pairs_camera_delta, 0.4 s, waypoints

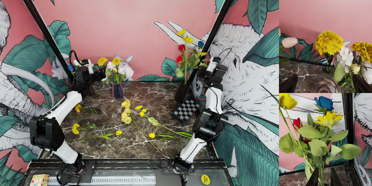R 423 -173 834, -5 -64 77, 93 24 26, 20. L -284 -149 830, 14 -58 80, 94 -18 -30, 93. Camera 882, 2 -63 -77

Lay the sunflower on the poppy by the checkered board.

R: position x=+9 y=-9 z=+3 rotation rx=+1.7 ry=+0.5 rz=+1.5 grip=-1 | L: position x=+6 y=-22 z=-10 rotation rx=+4.6 ry=+0.6 rz=+1.5 grip=+1
